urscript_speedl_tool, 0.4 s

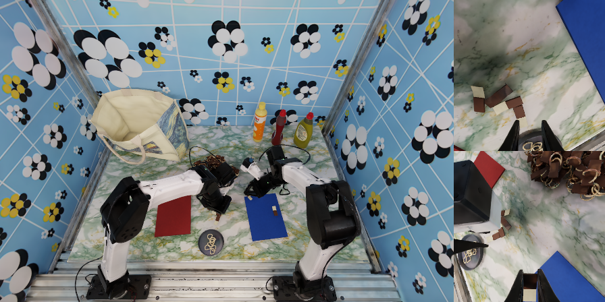R 77 795 441, -64 76 5, 57 44 69, 13. L -30 827 379, 22 98 -1, 85 -19 -49, 24. Camera 886, -1 77 63, 100 1 0

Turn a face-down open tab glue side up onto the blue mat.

speedl(in_tool([-0.091, 0.077, 0.005, -1.02, -0.53, 1.03]), a=5) # right
rq_move(232) # right
speedl(in_tool([-0.009, 0.009, 0.037, 0.18, -0.06, -0.15]), a=5) # left
rq_move(191) # left
